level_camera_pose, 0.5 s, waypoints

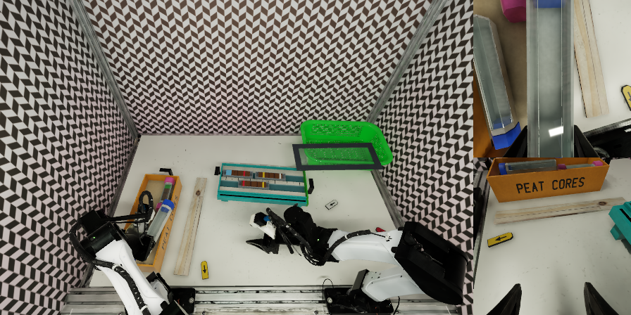R 57 776 310, -85 46 23, 26 0 97, 56. L -275 744 266, 14 91 39, 96 -3 -27, 37. Camera 883, 0 77 63, 100 -1 0
R514694328415546523526500597056 L431686317514591539596497473037

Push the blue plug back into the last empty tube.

R514694328415547523526500596056 L427690315504591542599500489024
